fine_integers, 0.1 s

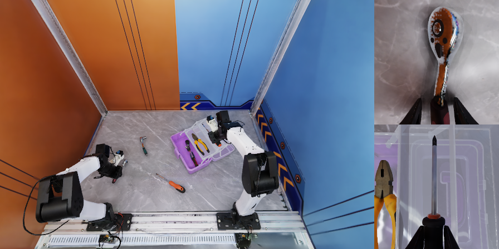R 410 -221 130, 44 19 -88, 44 -90 3, 25. L 238 338 14, 16 -4 -99, -26 -97 0, 41. Camera -131 -65 883, 65 0 -76, -1 -100 0
41046,-22081,12965,-28860,-6809,-7490,2516,23802,33787,1425,30854,-4010,2521,4072

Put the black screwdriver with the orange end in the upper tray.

41288,-21174,13097,-28264,-6924,-7778,0,23803,33786,1426,30853,-4015,2522,4072
